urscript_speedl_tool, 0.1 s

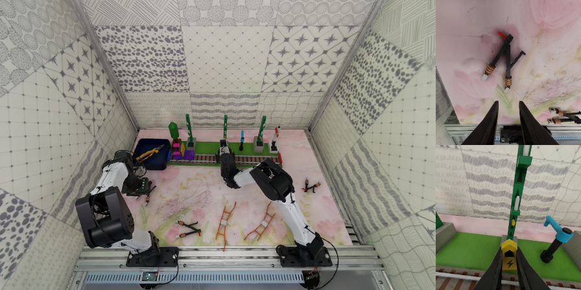R 36 788 652, -4 10 99, 99 -11 5, 22. L -350 791 375, 3 100 5, 100 -3 8, 33. Camera 878, 0 76 64, 100 0 0

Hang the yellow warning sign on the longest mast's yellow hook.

speedl(in_tool([0.000, -0.016, 0.021, 0.02, 0.04, 0.01]), a=5) # right
rq_move(255) # right
speedl(in_tool([0.000, 0.000, 0.000, 0.00, 0.00, 0.00]), a=5) # left
rq_move(164) # left
